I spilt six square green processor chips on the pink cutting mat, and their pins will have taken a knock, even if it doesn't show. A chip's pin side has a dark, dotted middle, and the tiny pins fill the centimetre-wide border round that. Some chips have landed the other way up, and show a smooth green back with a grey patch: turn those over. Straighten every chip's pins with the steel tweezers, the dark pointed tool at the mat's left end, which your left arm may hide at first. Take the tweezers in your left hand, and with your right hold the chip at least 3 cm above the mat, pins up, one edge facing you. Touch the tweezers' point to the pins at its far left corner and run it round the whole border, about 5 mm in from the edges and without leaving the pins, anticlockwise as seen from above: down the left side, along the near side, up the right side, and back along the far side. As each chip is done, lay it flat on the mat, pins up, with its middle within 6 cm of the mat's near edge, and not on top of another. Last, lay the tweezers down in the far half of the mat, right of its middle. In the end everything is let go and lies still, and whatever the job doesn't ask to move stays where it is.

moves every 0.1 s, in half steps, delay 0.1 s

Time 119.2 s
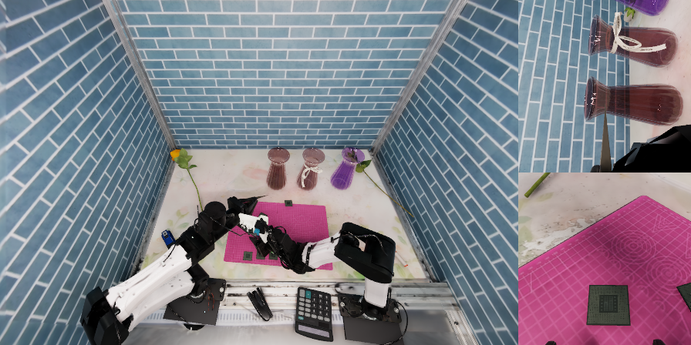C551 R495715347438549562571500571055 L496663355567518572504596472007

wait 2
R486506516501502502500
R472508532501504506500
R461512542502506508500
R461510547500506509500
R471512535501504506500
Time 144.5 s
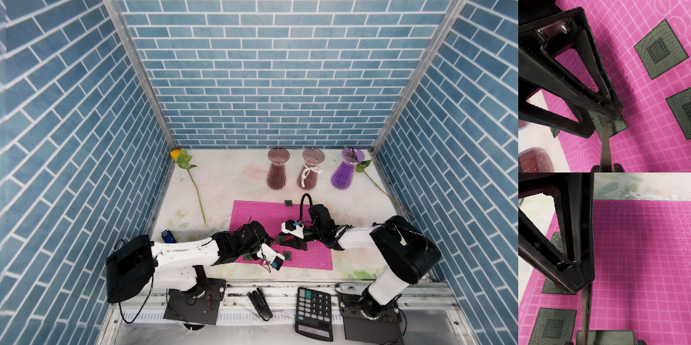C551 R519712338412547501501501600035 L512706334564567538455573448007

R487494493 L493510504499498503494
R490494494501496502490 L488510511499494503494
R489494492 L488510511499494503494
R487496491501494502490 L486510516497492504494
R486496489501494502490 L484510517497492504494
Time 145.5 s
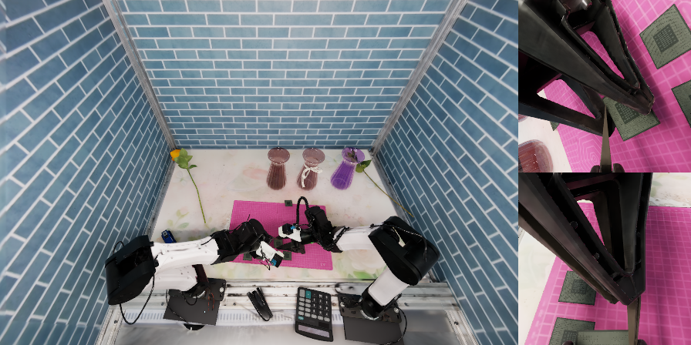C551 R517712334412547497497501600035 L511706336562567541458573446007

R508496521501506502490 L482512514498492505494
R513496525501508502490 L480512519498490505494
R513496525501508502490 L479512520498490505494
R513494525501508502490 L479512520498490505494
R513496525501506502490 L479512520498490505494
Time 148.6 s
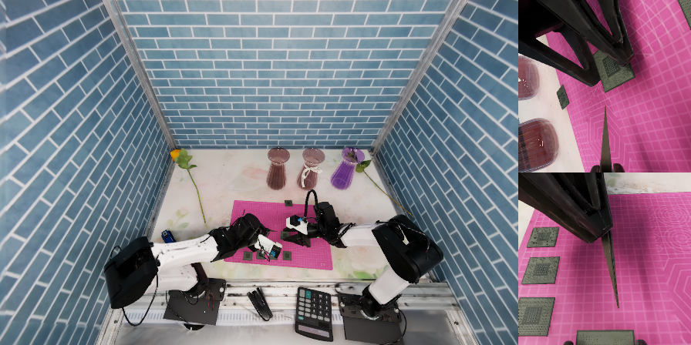C551 R524712343412546507509502600035 L508704343561564548465575444007

R556508433523496511490 L456448590513468482494
R564506418526494511490 L439434605517460480494
R556504429523496511490 L434444592515462486494
R548504440521496510490 L436458573511468490494
R533514459513496504490 L449466555510474493494
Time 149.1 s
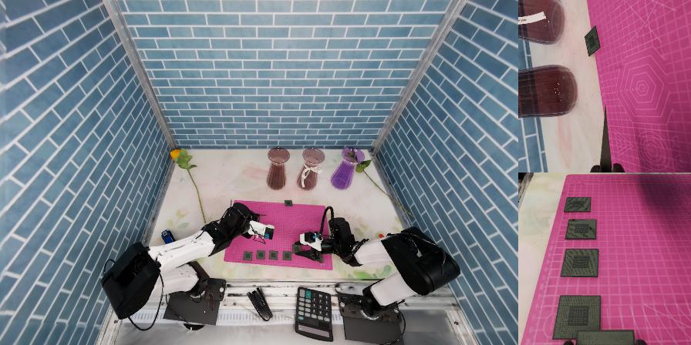C551 R537717329411543510510497599035 L496699360551557565484580442007

R524524468505498502490 L456466547510478493494
R511524477500498500490 L475468531508488494494
R507524478495498498490 L486470521508492494494
R503516485 L496472513508496494494
R503512487497498499490 L499474512506498495494
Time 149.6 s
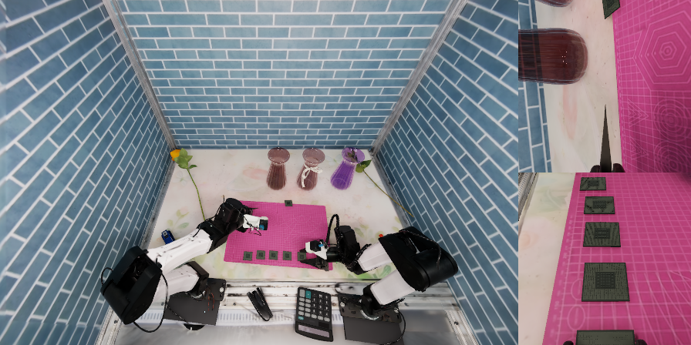C551 R541722325411544509510499600035 L491698364546556569490580441007

R503514485496498500490 L499474512506498495494
R503514485495498498490 L498474510506498495494
R503510487495500498517 L500476509507498496494
R504508489496500497517 L502480508505500497494
R502502490499500498515 L504486507
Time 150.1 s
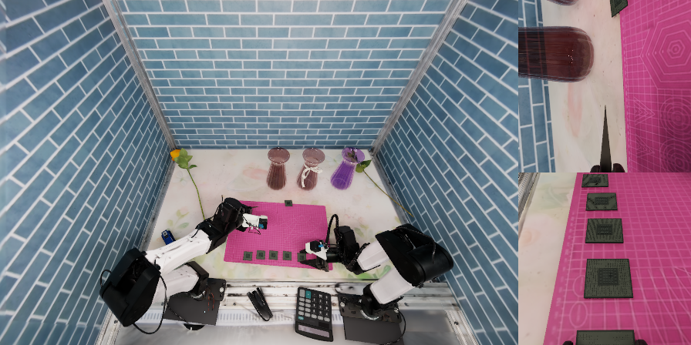C551 R541722324411544509509500600050 L490697365546554571492582443007

R501496493504500500500 L503490505
R499484498510500502500 L502494504
R500474504513502503500
R499458552509518500500
R500452597500532496500
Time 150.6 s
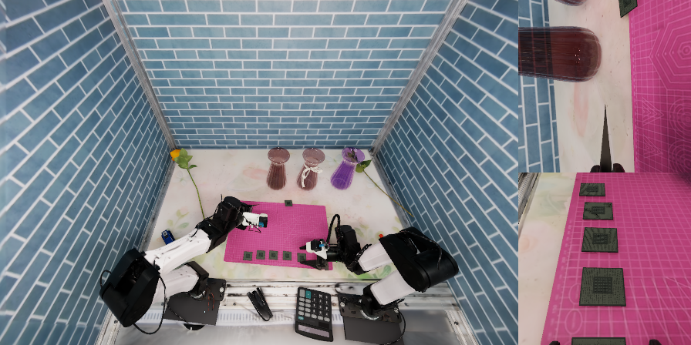C551 R540718326410541512510494599050 L490695366546553571493582444007

R499462617494560496500
R504476619491580500500
R511496593487592502500
R516498588490596503500
R516484597496600504500
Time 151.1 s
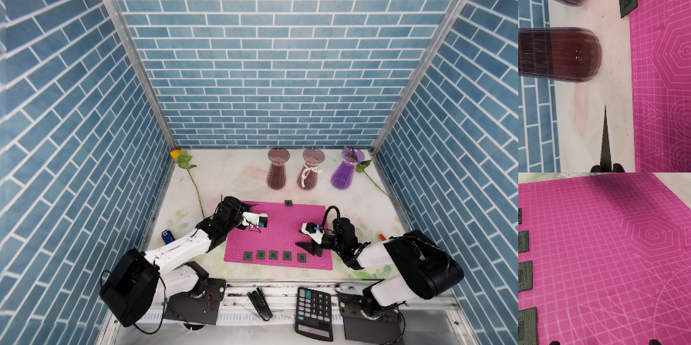C551 R538714342419545538541497591050 L490695366546553571493582444007

R516470606502602508500
R519478600502602504505
R526486595501602502505
R528488587500600500500
R533496578499598498500
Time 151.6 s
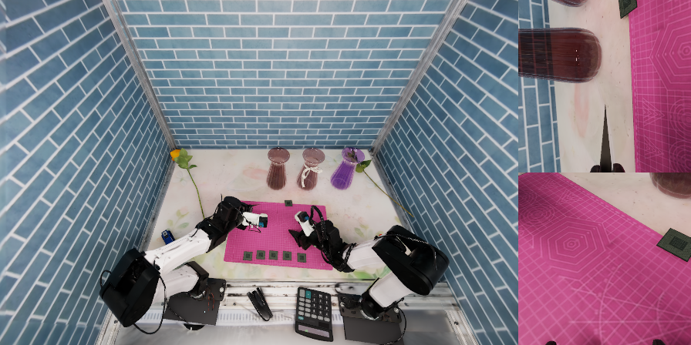C551 R536715357451550571582499557055 L490695366546553571492582444007

R526494579501596497500
R525494579504594498500
R520492579504580500500
R517492579504568500500
R515492560507546501500
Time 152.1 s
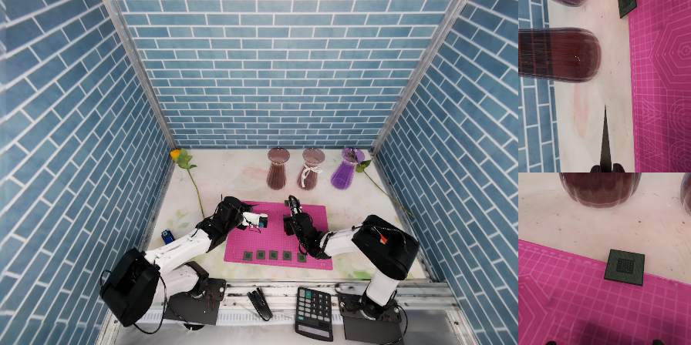C551 R534716372487552584599499516055 L490695366546553571492582444007

R508492543510528502500
R512496523510518502500
R512496519509514500500
R509486518511514504500
R509478518512512505500
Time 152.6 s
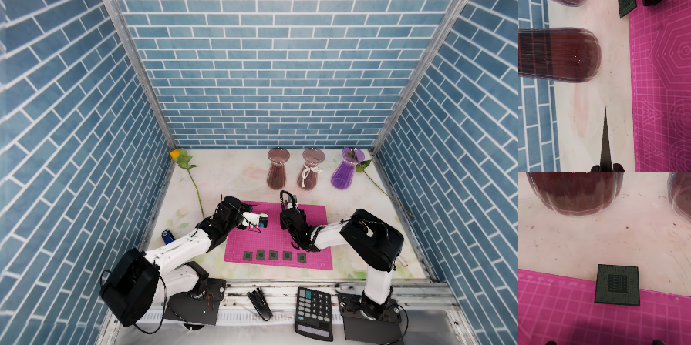C551 R533719376493553584599498510055 L490695366546553571492582444007

R508474516512512505500
R508474516512512505500
R507474514512512505500
R507474514511512504500
R505478513511510504500
R503482510508506503500
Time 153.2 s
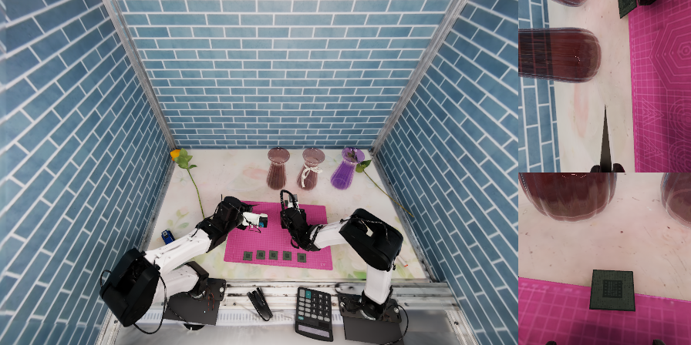C551 R534717377495551586600499506055 L490695366546553571492582444007

R503488505505504502500
R501494502
hold
hold
hold
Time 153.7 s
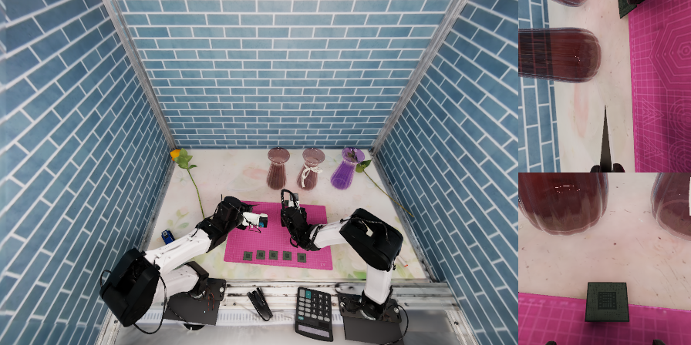C551 R535716378497549587600499504055 L490695366546553571492582444007

hold
R494502523502498504500
R490506546505498506500
R491514561505500506500
R494526559503500505500
R494530541
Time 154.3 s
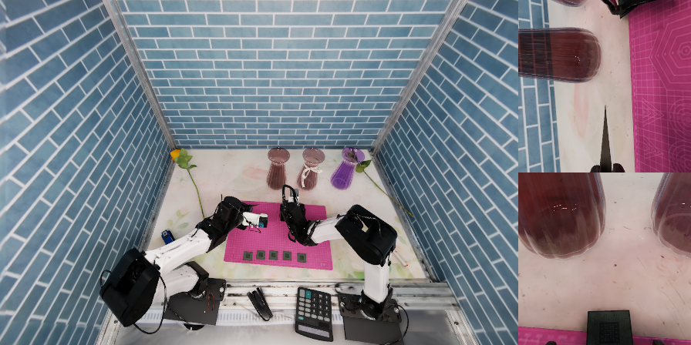C551 R534716386498546589600503500055 L490695366546553571492582444007

R493530526497494499500
R494528510496494497500
R495528503496494496500
R496526497496494496500
R496524497495494494500
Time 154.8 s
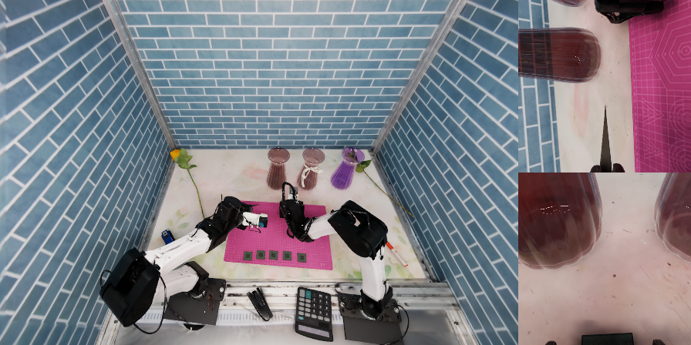C551 R534719390499546589600504500055 L490695366546553571492582444007

R496524497495494494500
R496526497493494495500
R498528496493494495500
R499528494493494495500
R499530494493494495500
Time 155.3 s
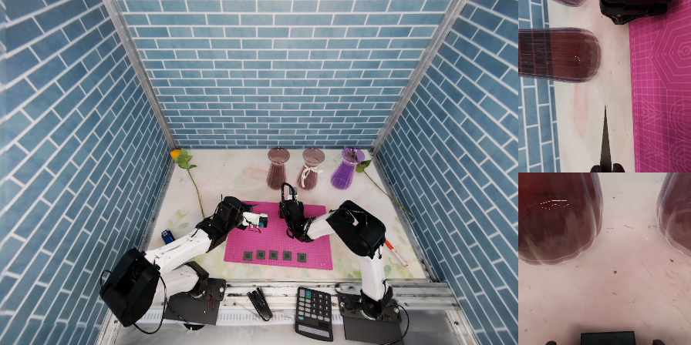C551 R534721390499546589600503500055 L490695366546553571492582444007

R501530493493494495500
R501532493492494493500
R501532493492494493500
R501532493492496493500
R501532493492496493500
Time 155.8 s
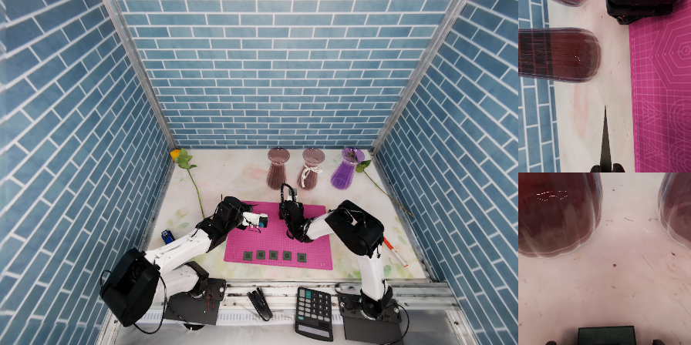C551 R534722389499547588600502500055 L490695366546553571492582444007

R503530492493496495485
R504528489492496493485
R504524489493496495485
R502520490493494495493
R493496495497492499462
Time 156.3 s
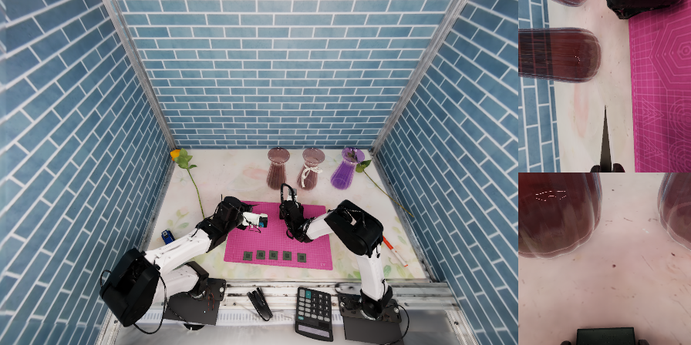C551 R534722390499547588600502500036 L490695366546553571492582444007

R485470501504488503465
R479462472503468501466
R476456445500448500466
R476458422502428499466
R471466421504416498490
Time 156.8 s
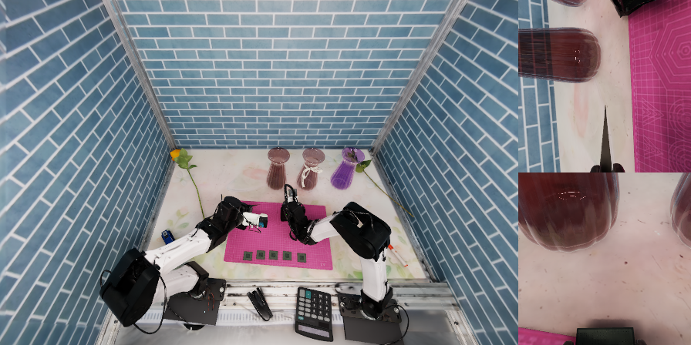C551 R533718384484548587599502516035 L490695366546553571492582444007

R470480423504408498490
R469488421504406498490
R473498415499404498490
R474504408496402497490
R473500406498400501490 L529508490499506503494
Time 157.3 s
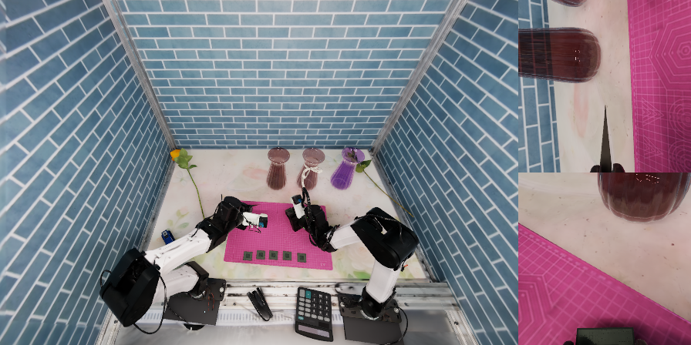C551 R534717373448550570581502559035 L490695366546553571492582444007

R474498405498400501490 L554516479498514505494
R475496403499402503490 L587530460496524509494
R477494402497402504490 L607534446495532507494
R477488402498404505490 L598520441499530503494
R481480404499408507490 L585504441504526498494
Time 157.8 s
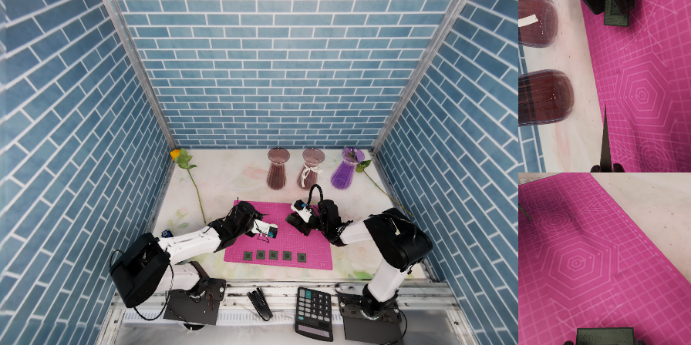C551 R532716364423549541548502588035 L503703358552561559476577441007

R482486399499422507490 L556506442497524499494
R485492395496438506490 L534518443488522504494
R487494399494458505490 L519508461491514500494
R491490411494474505490 L510496475496510497494
R494492427492482506490 L509494482498506496494
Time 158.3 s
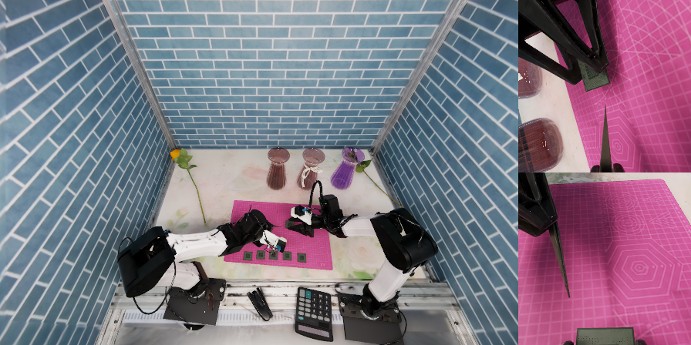C551 R530712354414548516516497599035 L512705348559564549466575443007

R496502439488486504490 L508492485500506496494
R497506454488488504490 L507494487
R498508456488488504490 L505494488
R498508456488488504490 L504494489
R499508458488488504490 L504494491
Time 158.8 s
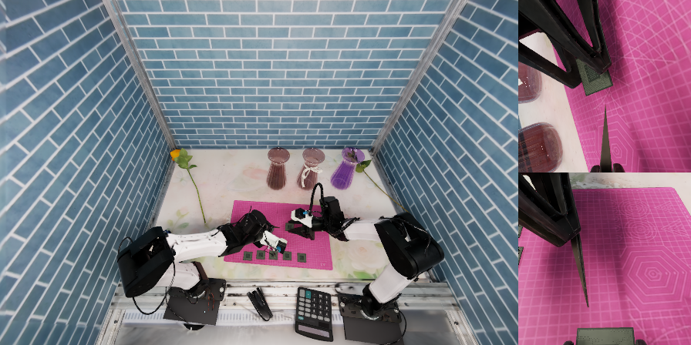C551 R530711352413547515515497599035 L513705347560564549466575443007

R499506462490490503490 L504494491
R498502474493492504490 L503496492
R499500485496496502490 L501500493
R499500494 L500502496
L498506496
